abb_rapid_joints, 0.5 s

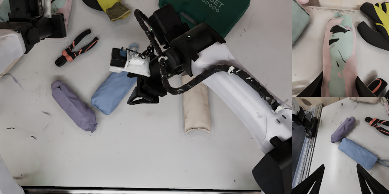R joints 32 121 101 -58 -44 -46, 313 33 137, -25 66 -71, 95 2 -32, 76. L joints -2 130 89 -16 2 -2, 549 285 24, 57 -7 -82, -3 -100 6, 50. Camera 160 -4 737, 21 0 -98, 1 -100 0
T_ROB_R: MoveAbsJ [32.2,120.8,100.5,-57.6,-43.7,-45.9], vmax, fine, tool0;
T_ROB_R: g_MoveTo 76.4;
T_ROB_L: MoveAbsJ [-1.5,129.6,88.8,-15.6,2.4,-1.6], vmax, fine, tool0;
T_ROB_L: g_MoveTo 49.8;

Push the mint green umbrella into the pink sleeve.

T_ROB_R: g_MoveTo 76.7;
T_ROB_L: MoveAbsJ [-1.7,130.1,88.7,-13.0,-0.9,-1.4], vmax, fine, tool0;
T_ROB_L: g_MoveTo 10.5;
